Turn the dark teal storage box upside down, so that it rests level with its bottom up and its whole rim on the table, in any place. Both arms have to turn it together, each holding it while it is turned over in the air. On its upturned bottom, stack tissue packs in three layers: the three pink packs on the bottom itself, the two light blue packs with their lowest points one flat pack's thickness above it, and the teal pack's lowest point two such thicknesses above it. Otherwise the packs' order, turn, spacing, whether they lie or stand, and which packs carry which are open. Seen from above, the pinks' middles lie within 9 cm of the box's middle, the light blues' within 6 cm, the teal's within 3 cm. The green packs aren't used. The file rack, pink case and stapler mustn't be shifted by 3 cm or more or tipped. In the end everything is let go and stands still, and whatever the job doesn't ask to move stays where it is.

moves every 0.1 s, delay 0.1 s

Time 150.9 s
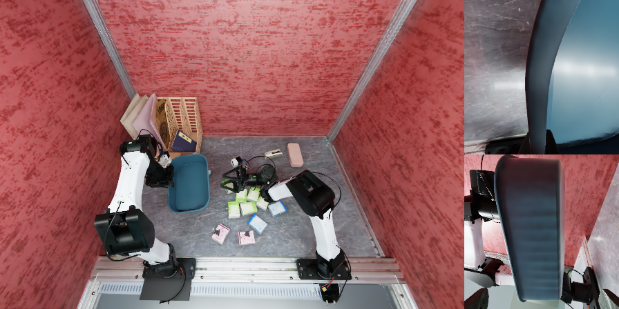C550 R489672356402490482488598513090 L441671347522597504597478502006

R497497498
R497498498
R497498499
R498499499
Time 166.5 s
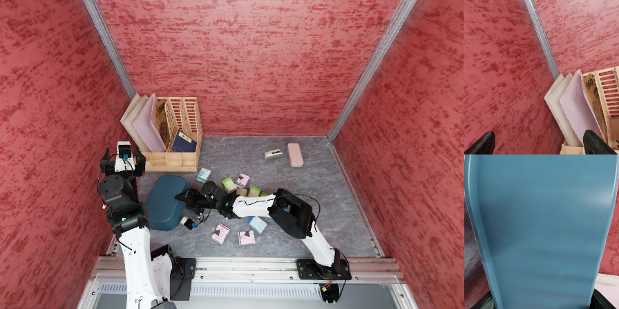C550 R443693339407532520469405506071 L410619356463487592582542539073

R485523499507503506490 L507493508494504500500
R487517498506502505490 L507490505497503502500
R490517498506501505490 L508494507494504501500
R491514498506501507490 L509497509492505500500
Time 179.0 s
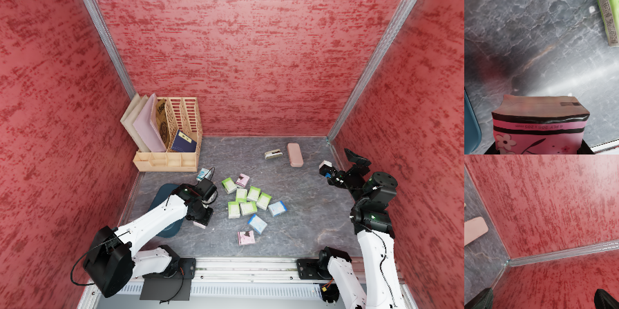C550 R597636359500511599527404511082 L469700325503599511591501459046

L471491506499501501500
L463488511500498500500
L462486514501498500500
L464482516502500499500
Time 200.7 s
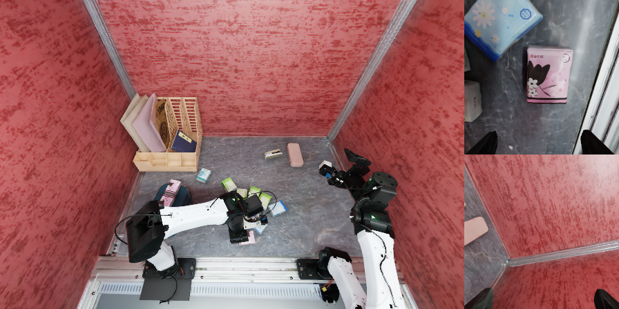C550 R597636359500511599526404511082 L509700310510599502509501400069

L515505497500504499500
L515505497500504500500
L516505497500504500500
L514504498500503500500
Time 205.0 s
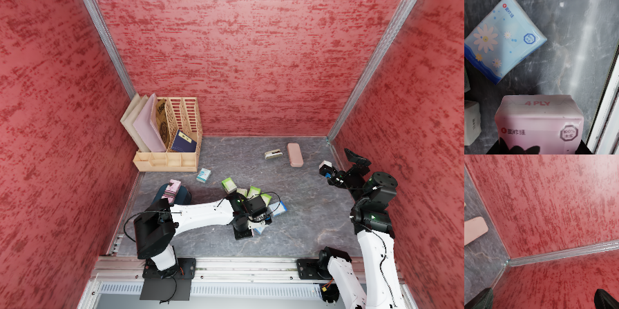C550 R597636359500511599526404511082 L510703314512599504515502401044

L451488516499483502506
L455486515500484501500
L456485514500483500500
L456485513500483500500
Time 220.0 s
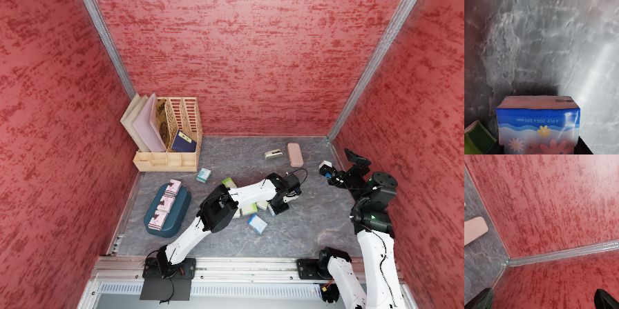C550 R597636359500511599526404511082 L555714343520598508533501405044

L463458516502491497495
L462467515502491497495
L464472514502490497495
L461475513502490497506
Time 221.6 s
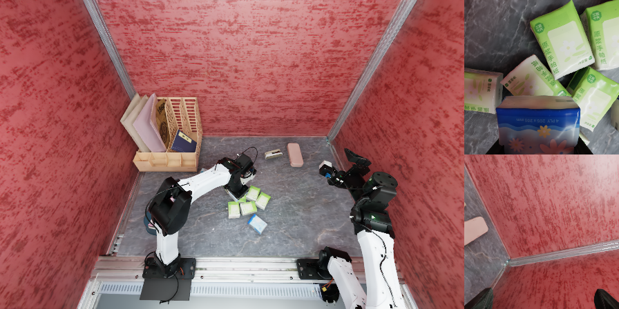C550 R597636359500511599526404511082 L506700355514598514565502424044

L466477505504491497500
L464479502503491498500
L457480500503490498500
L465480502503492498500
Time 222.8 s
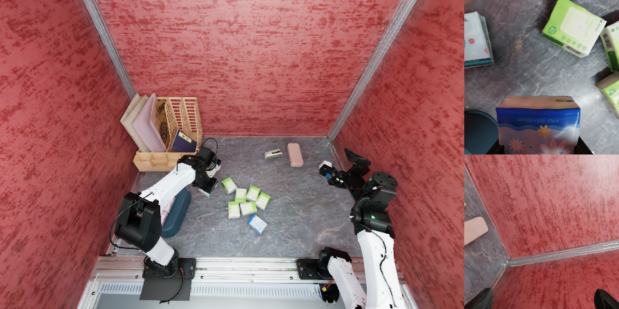C550 R597636359500511599526404511082 L471693359510597521585503447044

L467483490501494498500
L466484488501494498500
L460484486501493498500
L467485489501494499500
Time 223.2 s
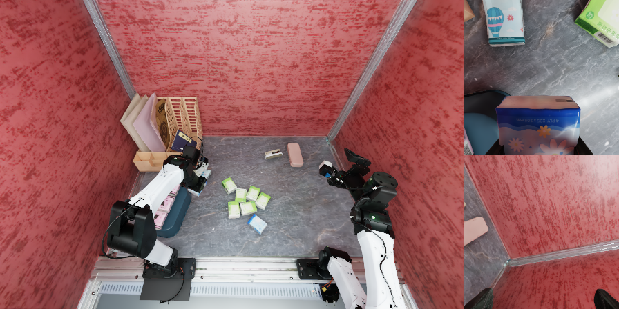C550 R597636359500511599526404511082 L461691358508597522589503454044

L470486487501495498500
L468486486500495498500
L461485484500493498500
L471486487501495499500
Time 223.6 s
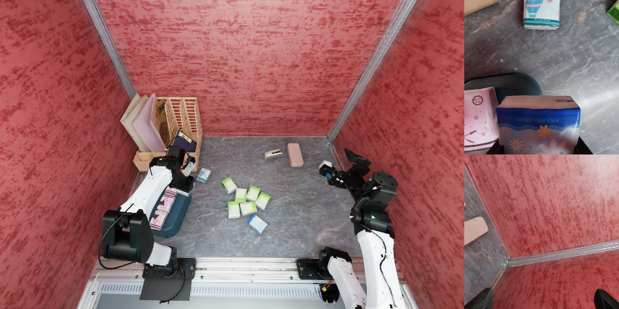C550 R597636359500511599526404511082 L449689357506597523593503462044

L473486485501496498500
L472486484501496498500
L466486483501494498500
L476487485501496499500
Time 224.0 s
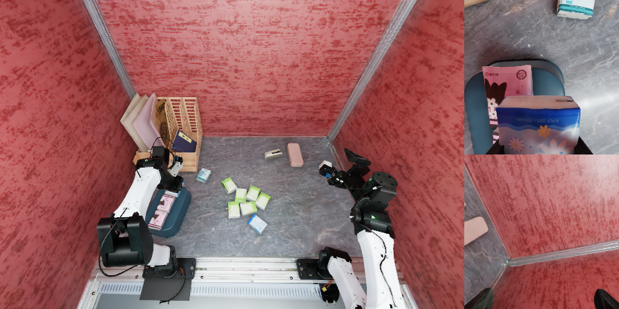C550 R597636359500511599526404511082 L437687354504597523595503470044

L489497490
L497505494502502498500
L498509496502502498500
L497507499504501498500
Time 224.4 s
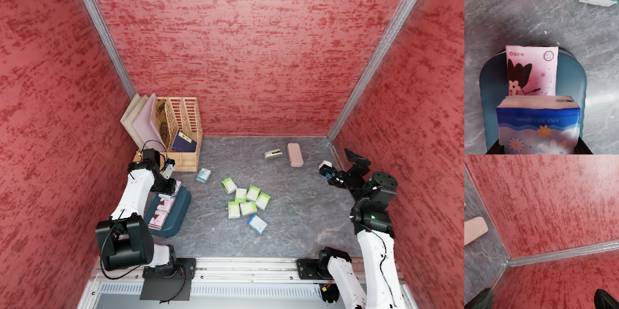C550 R597636359500511599526404511082 L432689351503598520596503473044

L496503503505501498500
L497502504505501498500
L498501504505501499500
L499502503504501499500
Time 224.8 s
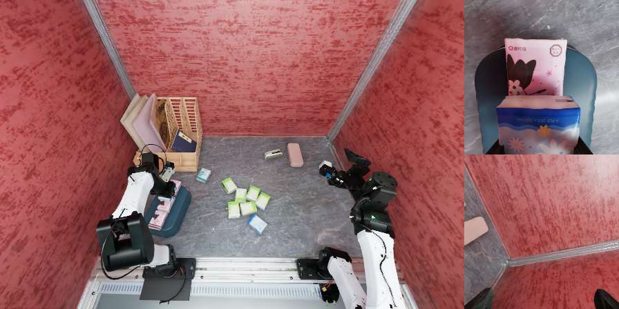C550 R597636359500511599526404511082 L430693351503598521596503472044

L499503502503500498500
L498502503503500498500
L498500503503500498500
L499498502
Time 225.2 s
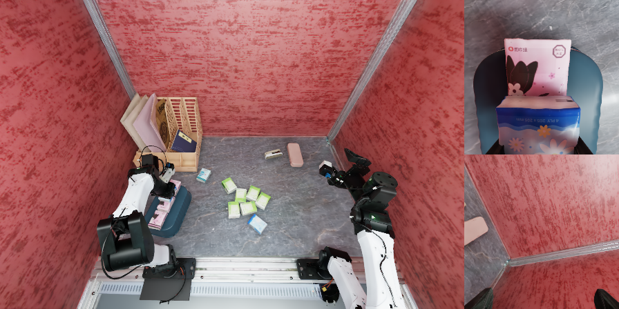C550 R597636359500511599526404511082 L430695352503597522596503472044

L500498500
L501497500
L501497499
L501497499
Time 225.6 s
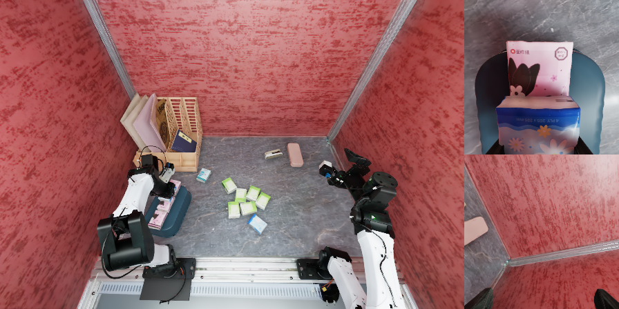C550 R597636359500511599526404511082 L429695352504597523596503472044

L501497499
L501497499
L501497500
L501497500
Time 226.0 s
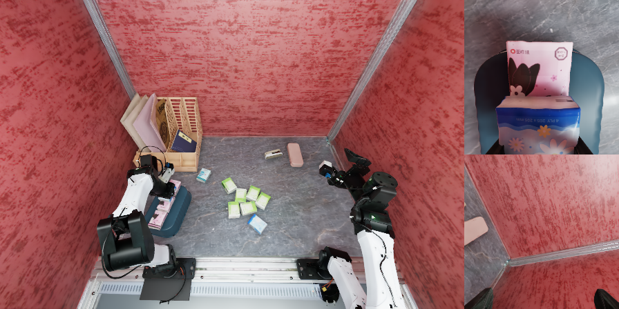C550 R597636359500511599526404511082 L429695352505597523596502472044

L501497499
L501497499
L500498499
hold
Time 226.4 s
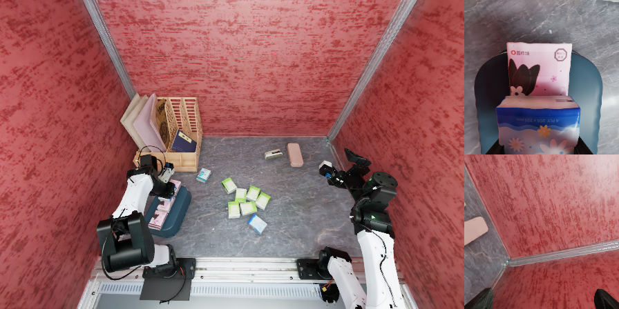C550 R597636359500511599526404511082 L430695352505597525596502472044

hold
hold
L500500500499500500525
L500500499499500500525
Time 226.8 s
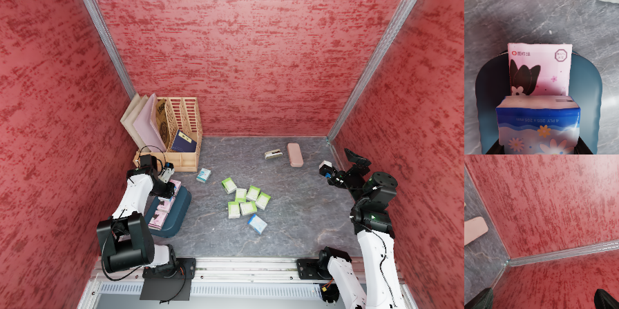C550 R597636359500511599526404511082 L430695352505597525596502472049

L500500500499500500515
hold
hold
hold
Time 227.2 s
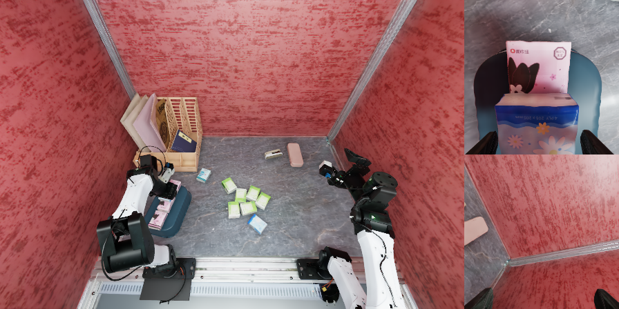C550 R597636359500511599526404511082 L430695352505597524596502472068

L500487501
L500475502
L507460500501501501522
L514453497500502501522
L527469488498503501511
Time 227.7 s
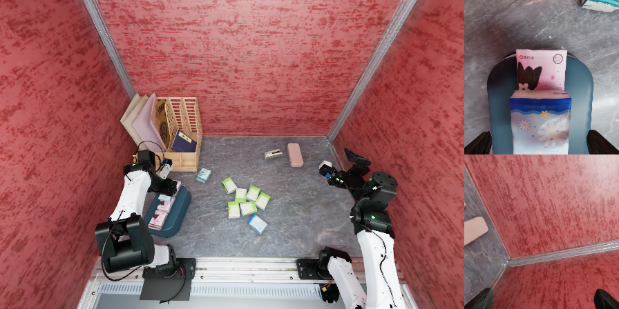C550 R597636359500511599526404511082 L430687353505597525596502472084

L537487483497504501500
L537502479495503501500
L536508480495501501500
L535510482496500502500
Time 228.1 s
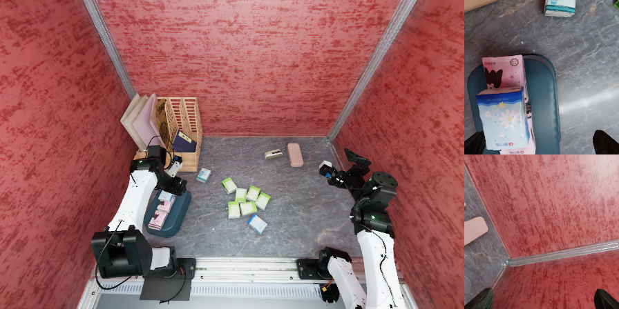C550 R597636359500511599526404511082 L442681350508597524593502463089

L530508486497500502500
L530507487498500503500
L531507488499499503500
L527508489499499503500
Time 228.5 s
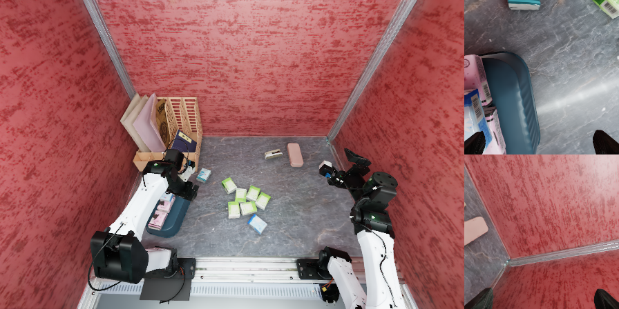C550 R597636359500511599526404511082 L456683344508598519590501457089

L528507489500499502500
L530506491500499502500
L527506493
L532507493500500502500
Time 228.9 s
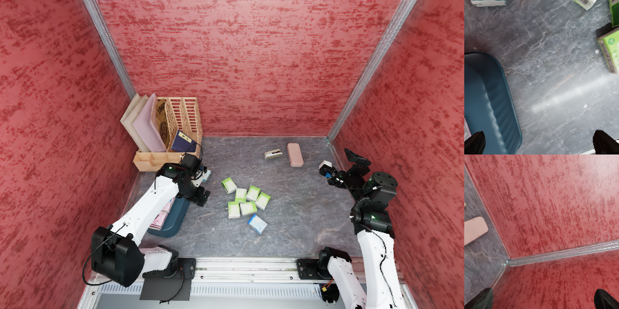C550 R597636359500511599526404511082 L468684339509598517587501451089

L533510494500500502500
L533510495500500503500
L535509496501500502500
L536507497502500502500
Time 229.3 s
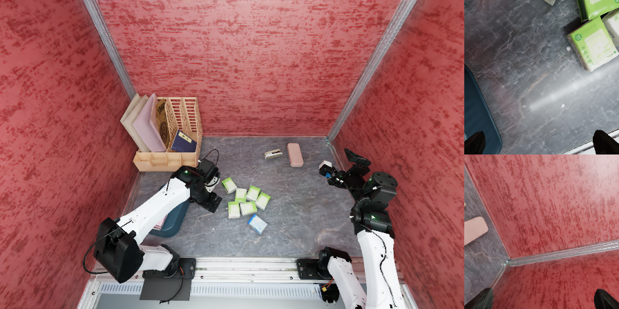C550 R597636359500511599526404511082 L477687335508599514585500447089

L541505498502500501500
L543504498503501501500
L544504498503500501500
L543505497502501501500
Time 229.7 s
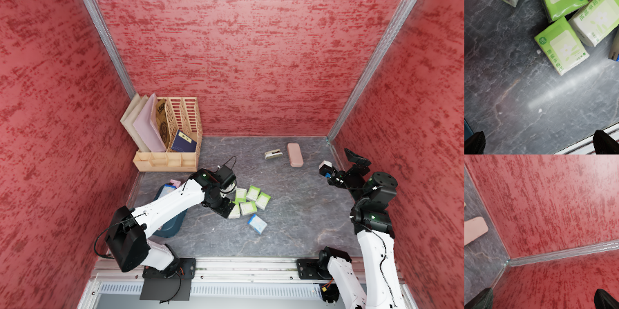C550 R597636359500511599526404511082 L492690330507599511581501441089

L531503501
L531504501503499500500
L534504498503500501500
L543506495502502501500
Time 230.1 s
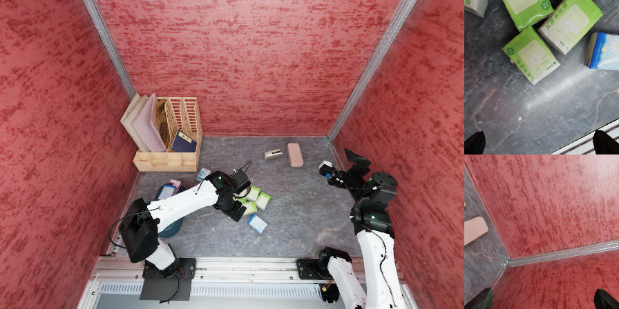C550 R597636359500511599526404511082 L502691328507599510579501439089

L533505497
L531506498502500501500
L533506497502501501500
L538507495502502501500
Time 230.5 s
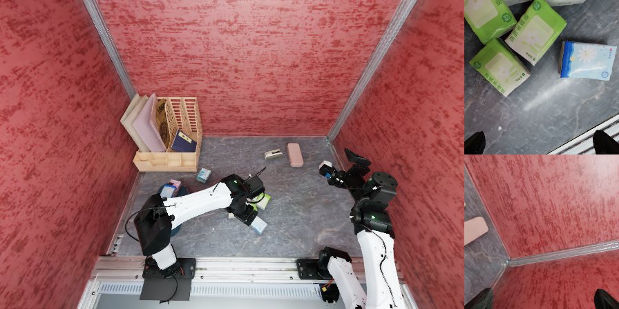C550 R597636359500511599526404511082 L513693326507599509576500435089

L530508494501502501500
L522512497501501502500
L518513499
L518514500
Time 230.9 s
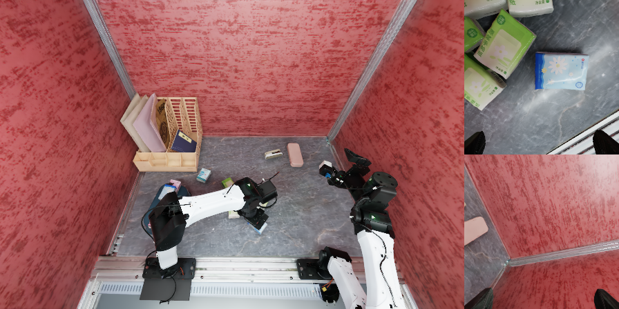C550 R597636359500511599526404511082 L521695323507599508574500432089

L517514499502500500500
L515511500
L514509501502500500500
L513509501
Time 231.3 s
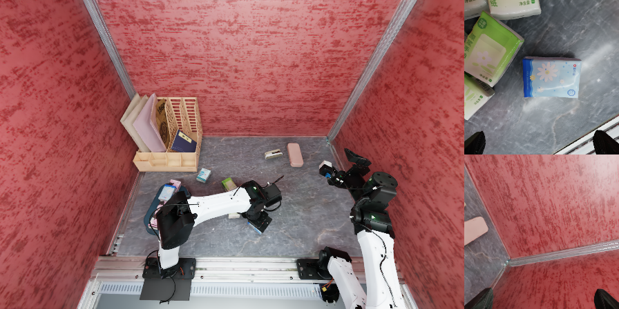C550 R597636359500511599526404511082 L524698322506600507573501432089

L513509501
L512509501
L511508501502500500500
L509506501
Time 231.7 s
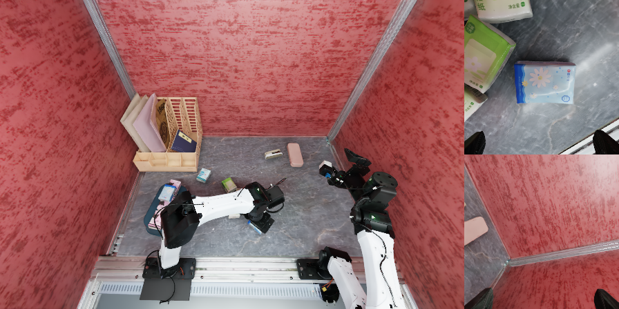C550 R597636359500511599526404511082 L526700321506600507572501431089

L507505501
L506504502
L506504502
L505504502
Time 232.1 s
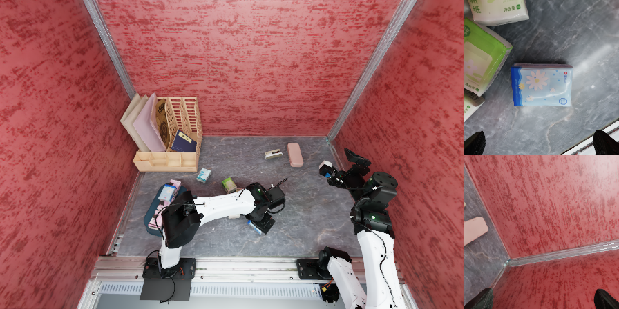C550 R597636359500511599526404511082 L527701321506600507572500431089

L505504502
L504503501
L502502502
L501500502
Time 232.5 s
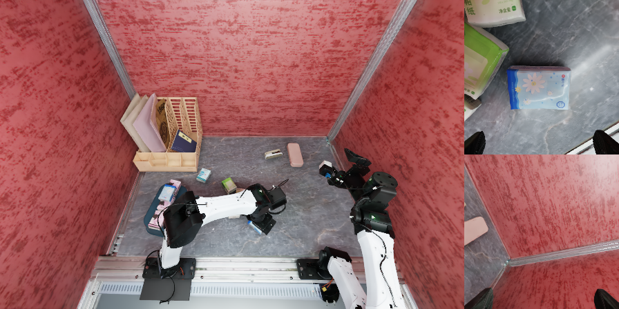C550 R597636359500511599526404511082 L528702321506600507572501431089

L500500502
hold
hold
hold
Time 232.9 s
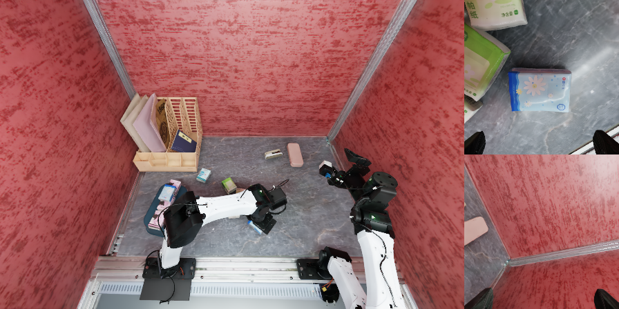C550 R597636359500511599526404511082 L529702322506599509573502431089

hold
L501515502500501500500
L502530504500503500500
L501530503
L499538503
